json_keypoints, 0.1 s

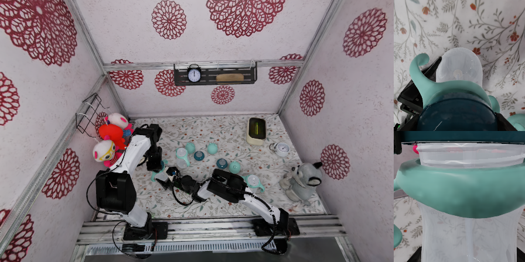R 270 253 46, 49 87 -1, 87 -49 0, 76. L 274 261 144, -1 1 -100, 99 12 -1, 69. Camera -138 54 895, 64 0 -76, -3 -100 -2
{"right": {"points": [210.9, 148.4, 47.3, 228.3, 276.4, 45.8, 311.6, 229.2, 46.2]}, "left": {"points": [275.4, 260.6, 264.1, 318.5, 266.7, 143.7, 229.9, 256.0, 144.5]}}

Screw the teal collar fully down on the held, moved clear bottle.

{"right": {"points": [211.0, 148.3, 47.2, 233.5, 273.4, 45.9, 306.8, 231.9, 46.0]}, "left": {"points": [276.1, 260.5, 267.5, 317.9, 264.7, 147.4, 234.1, 255.7, 147.5]}}
